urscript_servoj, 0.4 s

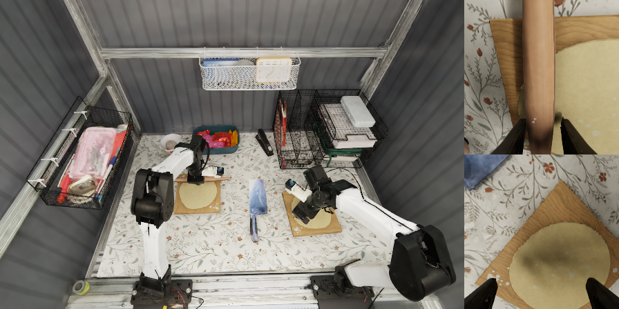R joints 17 77 49 -45 0 -29, 261 -220 84, 27 9 -96, 70 -70 13, 88. L joints -14 119 93 -54 -4 77, 425 209 50, 16 0 -99, -99 0 -16, 35. Camera -117 65 882, 63 -1 -77, -2 -100 -1
servoj([0.2970, 1.3440, 0.8574, -0.7851, 0.0052, -0.4975]) # right
rq_move(0) # right
servoj([-0.2497, 2.0852, 1.6250, -0.9444, -0.0628, 1.3443]) # left
rq_move(153) # left

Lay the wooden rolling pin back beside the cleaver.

servoj([-0.2460, 2.1107, 1.6398, -0.9579, -0.0590, 1.3383]) # left
rq_move(157) # left
